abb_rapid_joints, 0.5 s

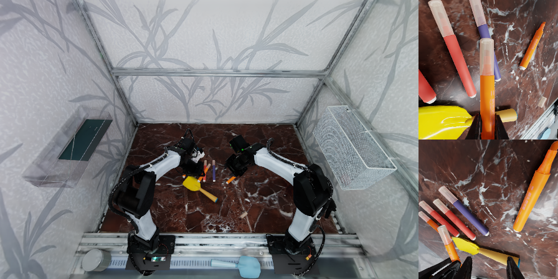R joints 34 105 79 -45 -15 77, 319 -45 92, 11 39 -92, -65 -67 -36, 38. L joints -22 101 67 -42 28 -10, 305 92 77, 2 -53 -85, -28 -82 50, 14. Camera -112 59 884, 63 0 -78, 0 -100 1
T_ROB_R: MoveAbsJ [33.5,104.6,78.5,-45.2,-15.3,77.2], vmax, fine, tool0;
T_ROB_R: g_MoveTo 38.1;
T_ROB_L: MoveAbsJ [-21.8,100.5,67.2,-41.7,28.5,-9.8], vmax, fine, tool0;
T_ROB_L: g_MoveTo 14.0;

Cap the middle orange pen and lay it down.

T_ROB_R: MoveAbsJ [39.3,95.3,68.5,-50.4,-8.5,85.3], vmax, fine, tool0;
T_ROB_R: g_MoveTo 38.4;
T_ROB_L: MoveAbsJ [-15.0,94.6,62.1,-39.1,13.7,-8.2], vmax, fine, tool0;
T_ROB_L: g_MoveTo 0.0;
